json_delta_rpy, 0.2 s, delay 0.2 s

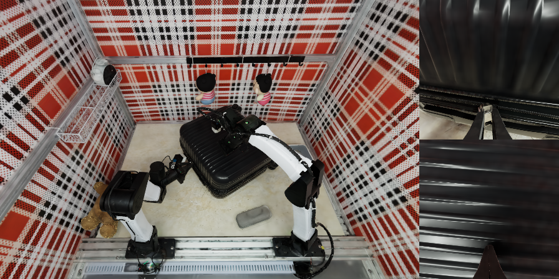R 358 -12 231, 31 23 -92, 61 -79 1, 0. L 349 158 107, 65 -73 -22, -75 -66 0, 8. Camera -121 55 878, 64 0 -77, -1 -100 -1

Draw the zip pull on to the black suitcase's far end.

{"left": {"position": {"x": 16.6, "y": 12.7, "z": -2.9}, "rotation": {"roll": 1.3, "pitch": 1.9, "yaw": 0.1}, "grip": 0.00}}
